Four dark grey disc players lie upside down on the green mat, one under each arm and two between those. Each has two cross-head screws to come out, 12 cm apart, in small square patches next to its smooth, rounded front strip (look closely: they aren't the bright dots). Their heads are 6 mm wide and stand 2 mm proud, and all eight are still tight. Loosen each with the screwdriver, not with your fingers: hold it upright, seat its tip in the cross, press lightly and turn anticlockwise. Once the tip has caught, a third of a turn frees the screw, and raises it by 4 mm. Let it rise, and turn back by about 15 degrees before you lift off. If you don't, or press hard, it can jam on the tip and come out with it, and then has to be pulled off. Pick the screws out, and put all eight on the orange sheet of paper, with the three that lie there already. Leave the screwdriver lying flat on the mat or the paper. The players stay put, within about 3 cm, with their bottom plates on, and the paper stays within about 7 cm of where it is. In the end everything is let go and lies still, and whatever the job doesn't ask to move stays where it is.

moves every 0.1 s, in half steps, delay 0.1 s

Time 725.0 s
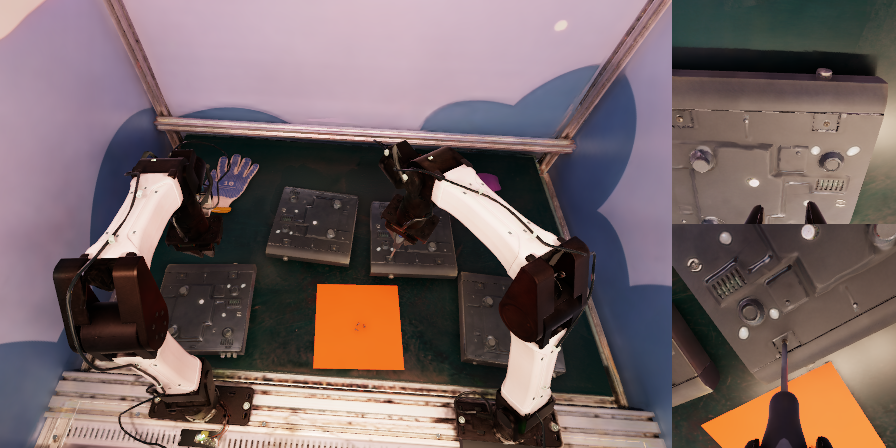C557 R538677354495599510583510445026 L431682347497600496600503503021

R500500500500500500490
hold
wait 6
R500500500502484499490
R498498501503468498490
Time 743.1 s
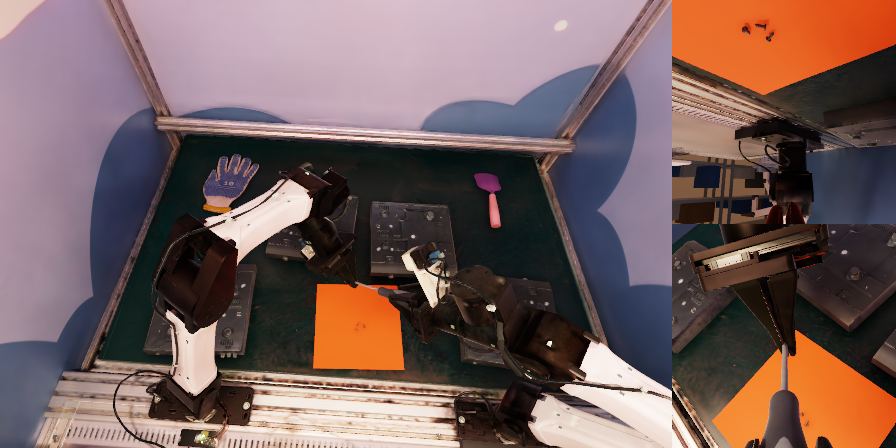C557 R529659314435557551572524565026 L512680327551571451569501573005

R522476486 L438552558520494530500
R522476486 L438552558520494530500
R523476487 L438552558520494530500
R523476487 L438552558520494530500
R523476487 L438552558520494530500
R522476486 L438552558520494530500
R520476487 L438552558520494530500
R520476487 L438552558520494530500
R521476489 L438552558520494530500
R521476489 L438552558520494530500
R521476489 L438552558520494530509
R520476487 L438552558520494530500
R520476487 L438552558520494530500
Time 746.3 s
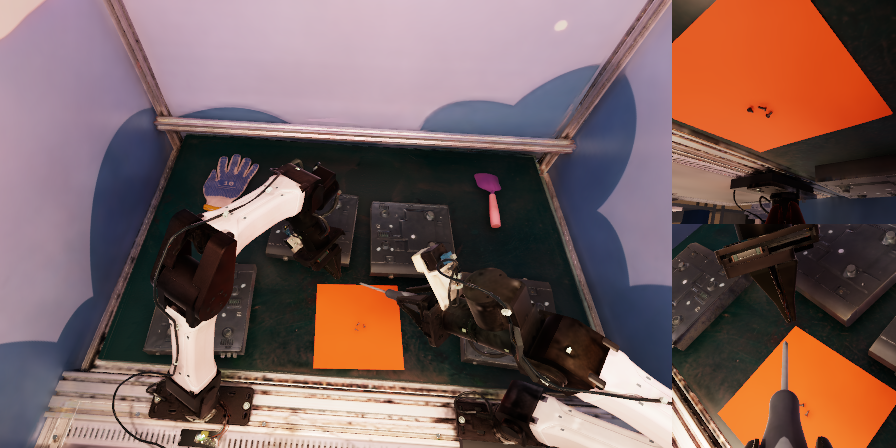C557 R531656311435557551573525564026 L503687335541582460566503575005

hold
hold
hold
hold
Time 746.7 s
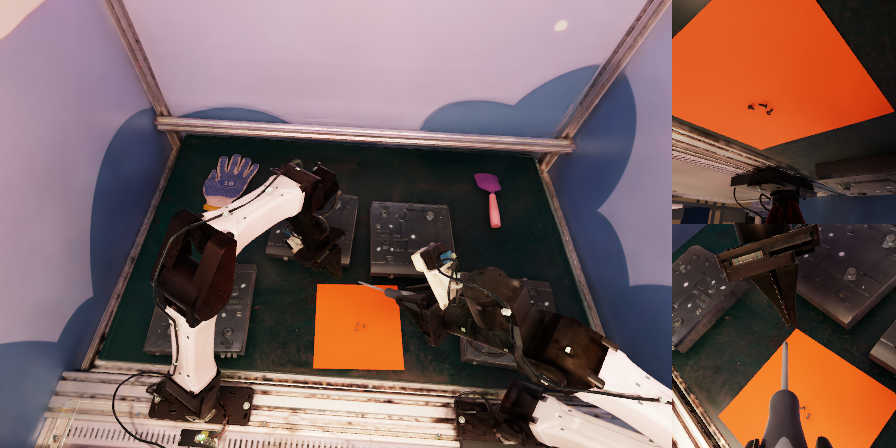C557 R531655312435556552573525564026 L503687335541582460566503575005

hold
R518510524 L502516493510506507500
R534518547 L505534486522512516500
R530518542 L504534489524512515500
R525530536489492489490 L503534498533512517500
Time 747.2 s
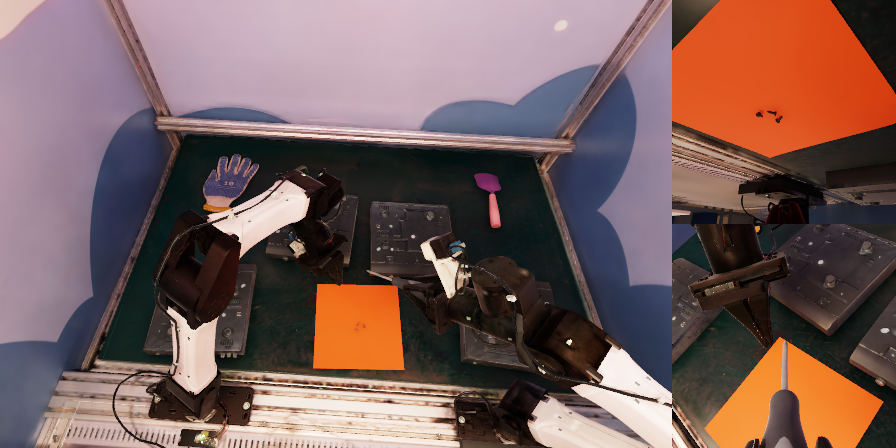C557 R537655320439555557578526557026 L504692330534584458571506570005

R523538533474488480490 L503530510542512518500
R523532530475492481490 L499520516539508515500
R529528531472492476490 L503524518541510517500
R534532524468492474490 L498530524542512518500
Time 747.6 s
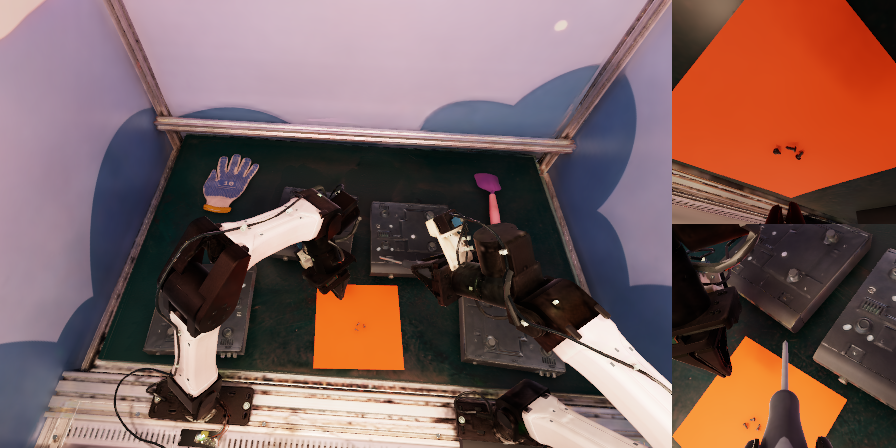C557 R541659329444565551580525555026 L504698328523591466576504565005

R531524517471492479490 L497524525538508516500
R536534520468494474490 L498510527537536502500
R541542517461496472490 L499496531535564490500
R535534513466496476490 L498490530530562487500
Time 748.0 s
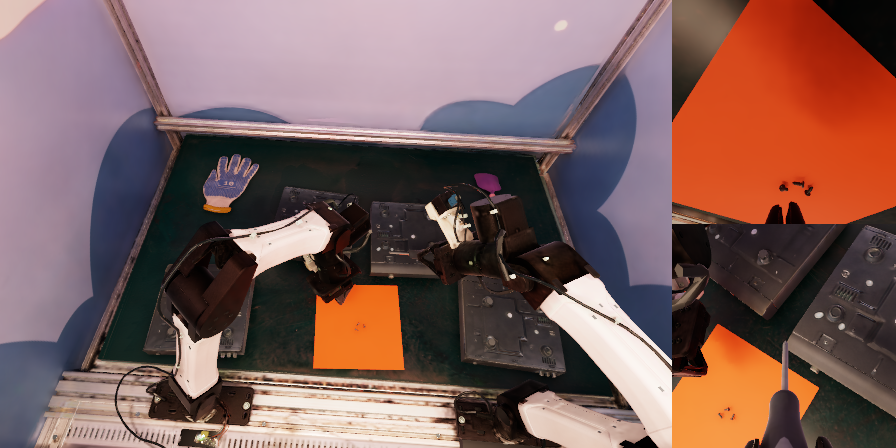C557 R546661338453577544584523550026 L504702328515596475585501553005

R541538517464498472490 L498488524531578484500
R548540513460500470490 L500488523531590481500
R543534510465500474490 L499488521528578484500
R551540514461502469490 L500488520529586482500
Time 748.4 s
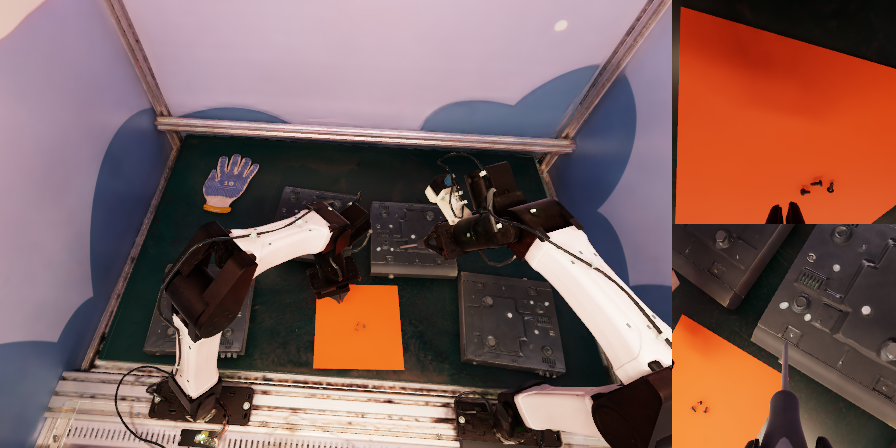C557 R551663348463586535587520544026 L504702328514596476598490518005

R556542510458502465490 L500488520531594481500
R548534506464502470490 L500488520528580484500
R553540500459504466490 L500508520532562498500
R557542489454506463490 L499526521537546512500
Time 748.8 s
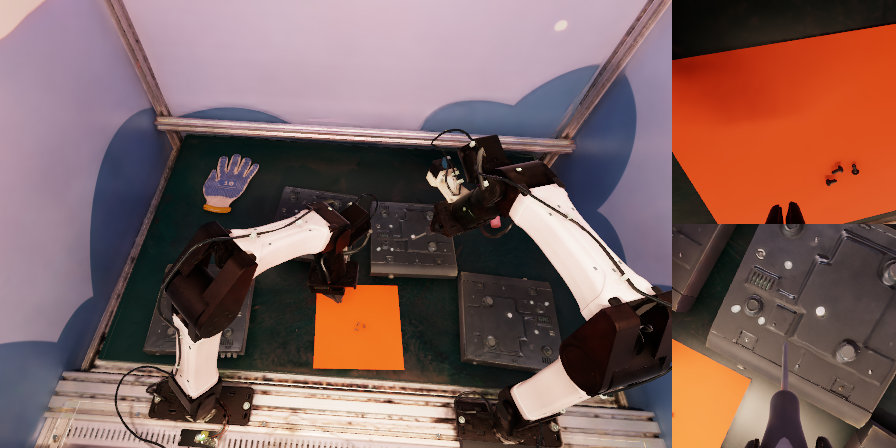C557 R556666355473592527591514540026 L505702329513597478597483484005

R559538488450510458490 L499542521541538524500
R560544474447512455490 L497550525543532530500
R548538451455508464490 L496548534535520523500
R538524441463504475490 L493546533527510515500
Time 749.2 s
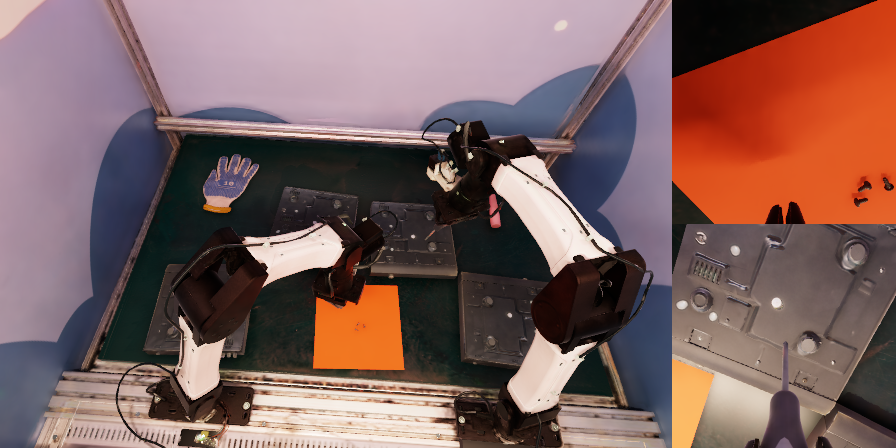C557 R562671362491599514594504533026 L506709326499599490592497461005

R526512442472502484490 L492528536519504505500
R518506448476500488490 L497514532517502502500
R515506453480500490490 L500506530516500501515
R511508456480500490490 L501504527513500500515
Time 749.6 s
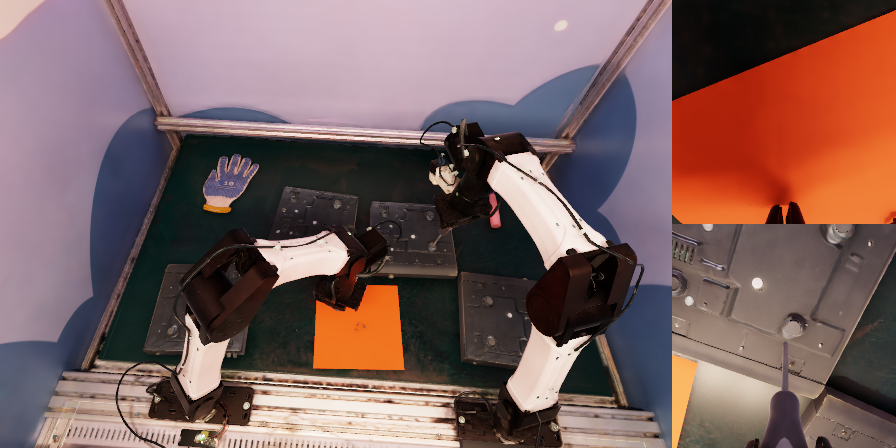C557 R564672360495599511595502532026 L505712328496600493592501460010

R511508459481500492490 L498504527511500501509
R510508464484500495490 L497504525511500501500
R505506474486500495490 L497504520508500501500
R504506482490500497490 L498502514506500501500
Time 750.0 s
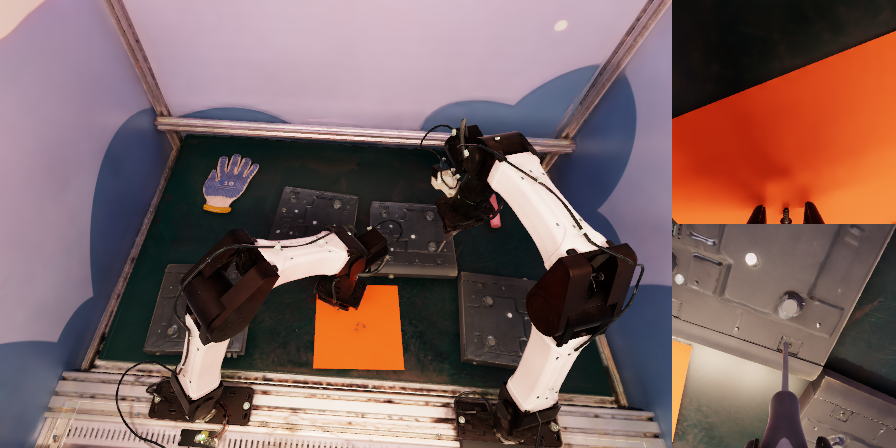C557 R566672356497600505595501531026 L505712330496600497591502459019

R501506489 L499472508
R499504496 L498442504
R497504500 L500412503
R498504501 L502390503
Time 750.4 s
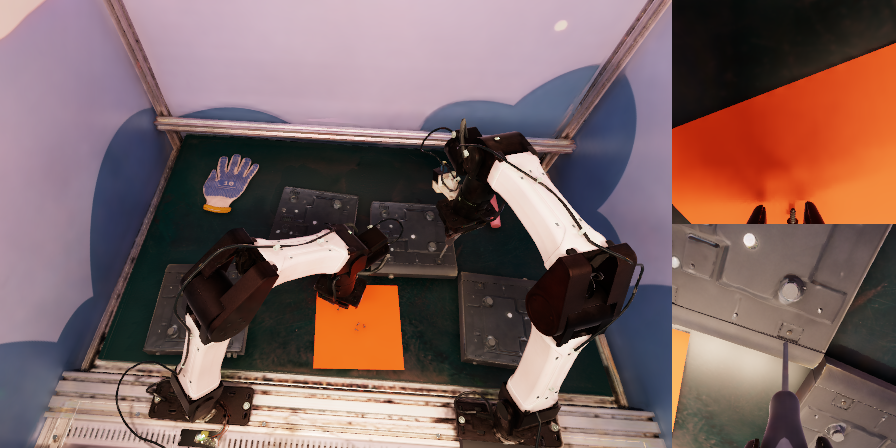C557 R566672355498600502595501531026 L505709331494600497591504459019

R498504501 L469402506502494496500
L435420507500490497500
L410440508500486500500
L403456509498484501500
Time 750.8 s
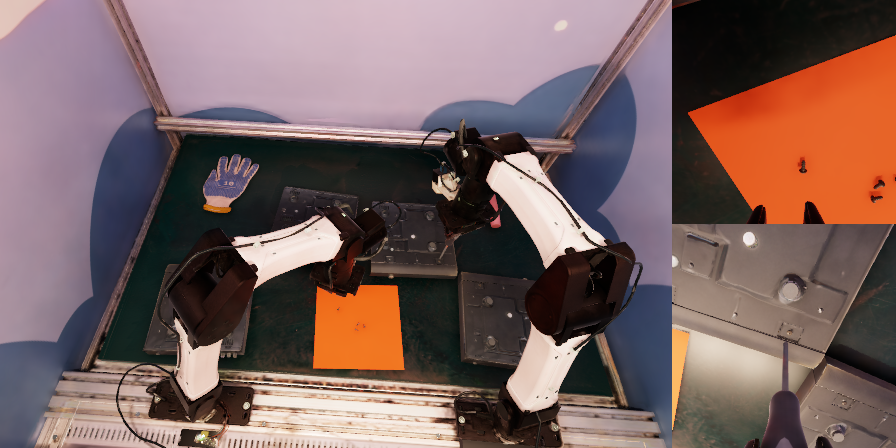C557 R566673355498600502595501531026 L499698334496600498593503464019

L408462505500486500500
L414462506500488497500
L415458507502488496500
L415458510502488496500
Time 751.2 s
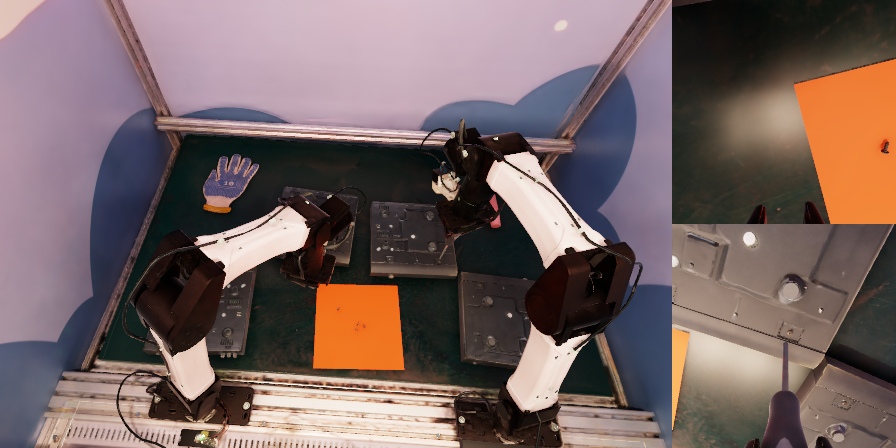C557 R566673355498600502595501531026 L484695336495600497596504473019

L416462509500488497500
L416464506500490497500
L415464505500490497500
L417464503500490497500
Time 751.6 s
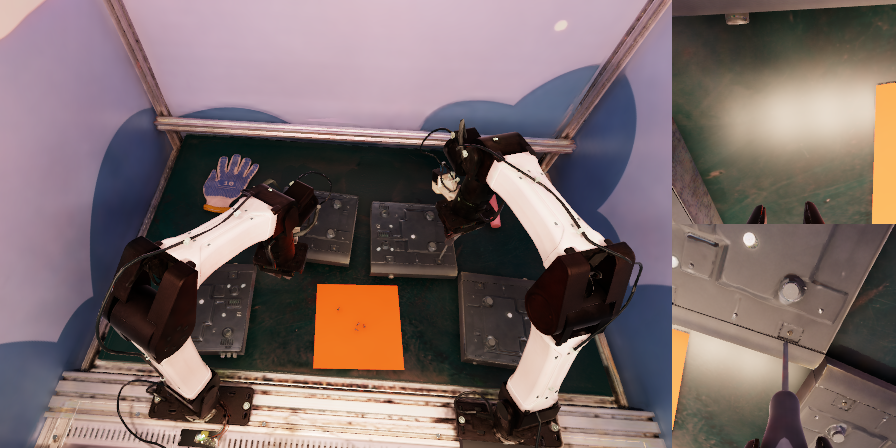C557 R566673355498600502595501531026 L470692340496600497598504482019

L418464505500490497500
L418466505502490499500
L420466504502492499500
L420464504502492499500
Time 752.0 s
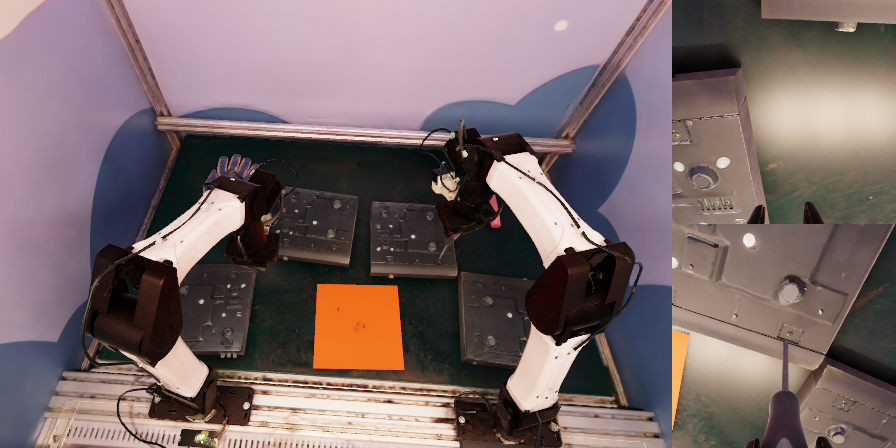C557 R566673355498600502595501531026 L456689343496600496600503491019

L420462504502492499500
L425462507503492498500
L450462508505496496500
L462462509508498497500
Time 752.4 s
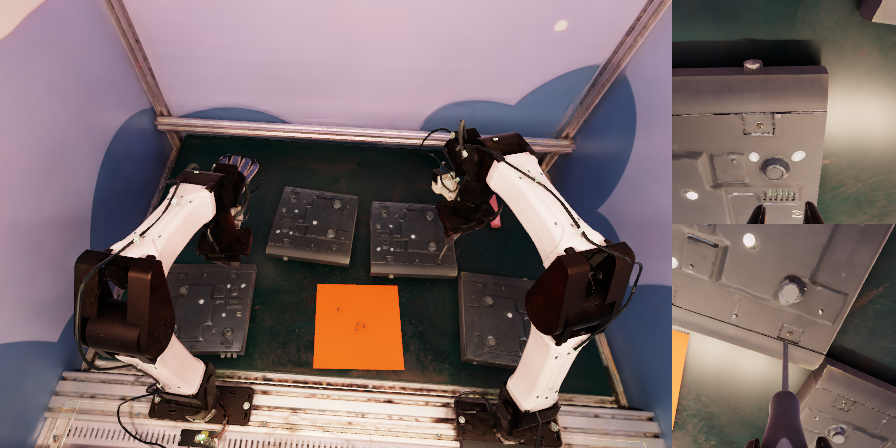C557 R566673355498600502595501531026 L444688344496600494600504498019

L468464507506498498500
L468466507506498498500
L470466508506496498500
L476470505505498496500
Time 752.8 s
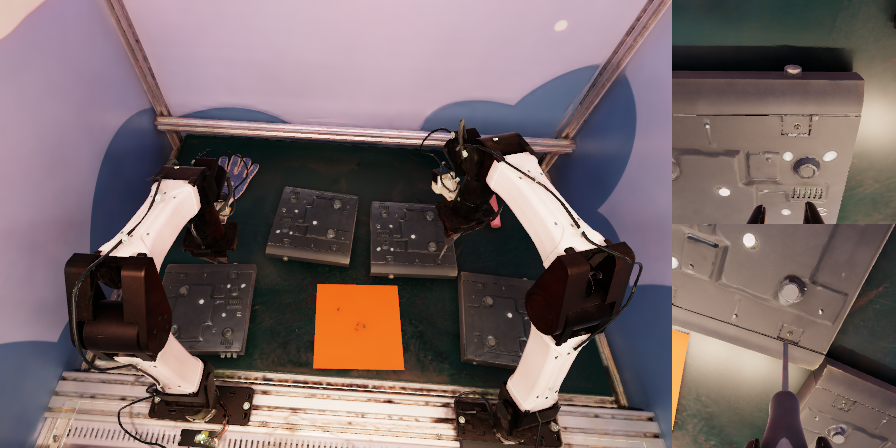C557 R566673355498600502595501531026 L437686346497600495600503501019

L482472506
L484474505503498498500
L486476505
L488480504
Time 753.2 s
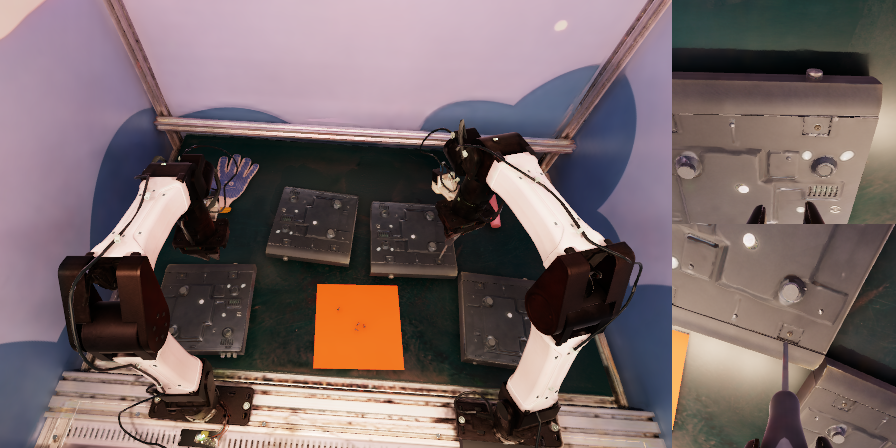C557 R566673355498600502595501531026 L433684346497600496600503502019

L488482504503498498500
L494484505
L498484504
L501484504
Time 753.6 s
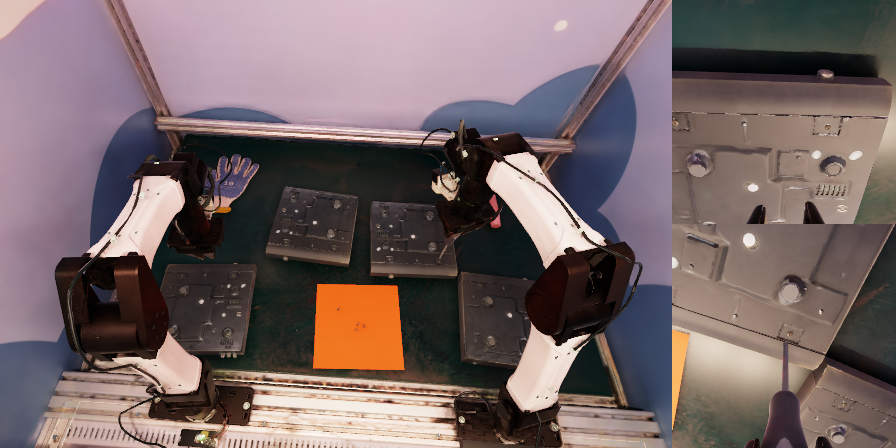C557 R566673355498600502595501531026 L432684346497600496600503503019

L502484503
L502484503
L502484503
L502488503
L501492502
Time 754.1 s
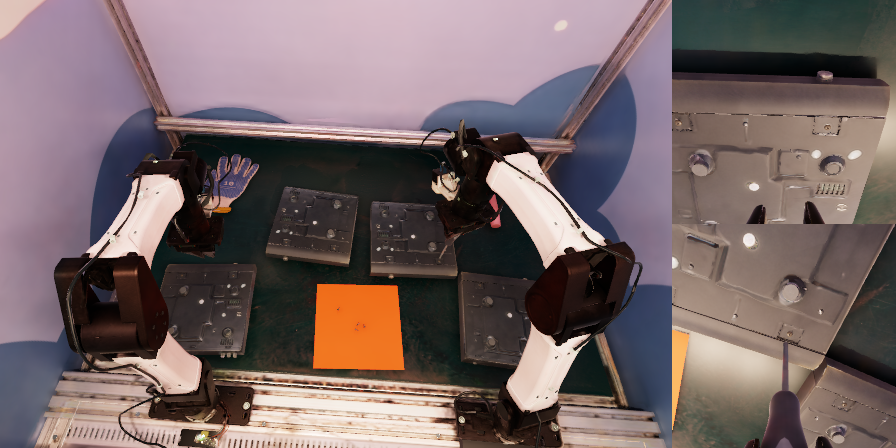C557 R566673355498600502595501531026 L431682347497600497600503503019

L502496499
L501496502
hold
hold
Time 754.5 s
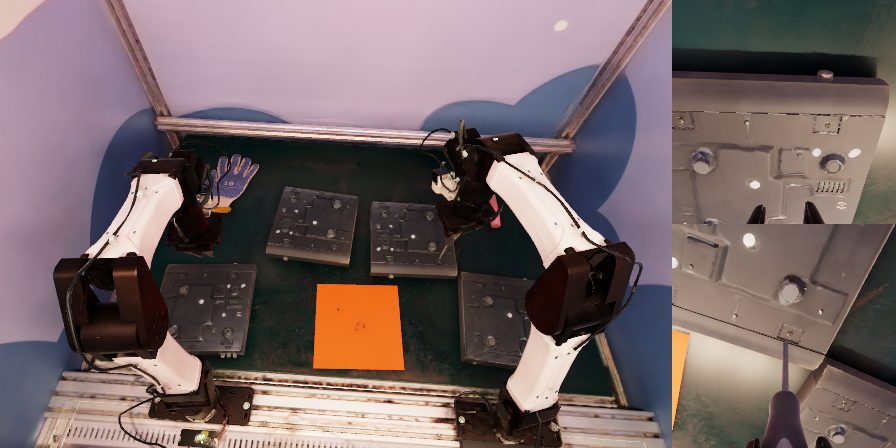C557 R566673355498600502595501531026 L431682347497600497600503503019

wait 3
R501504502
R502510503
R505514504
R504514505
